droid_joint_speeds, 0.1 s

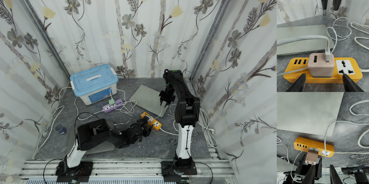R joints 3 123 116 -94 -12 28, 364 -244 136, -22 21 -95, -44 -89 -9, 24. L joints -66 123 52 51 -26 -8, 271 -141 49, 72 -62 -31, -65 -76 -2, 62. Camera -127 -68 887, 63 0 -78, 0 -100 0

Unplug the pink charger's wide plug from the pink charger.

[0.13, -0.11, -0.37, 0.17, -0.11, 0.46, 0.75, 0.02, 0.11, 0.14, -0.01, 0.02, 0.01, 0.34]
